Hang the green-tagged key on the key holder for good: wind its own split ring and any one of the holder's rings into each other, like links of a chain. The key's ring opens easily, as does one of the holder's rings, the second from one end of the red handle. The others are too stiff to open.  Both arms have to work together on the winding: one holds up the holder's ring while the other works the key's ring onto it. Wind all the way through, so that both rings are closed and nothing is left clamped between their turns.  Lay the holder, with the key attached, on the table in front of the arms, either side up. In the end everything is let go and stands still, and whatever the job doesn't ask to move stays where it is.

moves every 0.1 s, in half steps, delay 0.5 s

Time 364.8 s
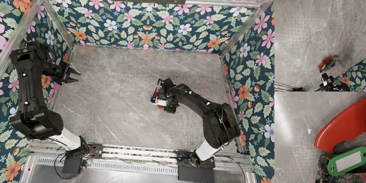C566 R551716315502600497527502596001 L429657337551583520540456580028

R497494503
hold
hold
hold
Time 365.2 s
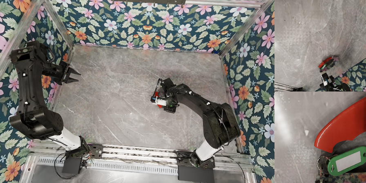C566 R551716315502600498527502596001 L429657337551583520540456580028

hold
R501498498499500502515
R501498498499500502515
R500498497499500502511
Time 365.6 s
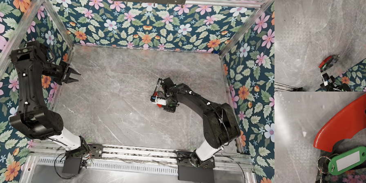C566 R551715316501600499527501596001 L429657337551583520540456580028

R497498497
hold
hold
R500468497
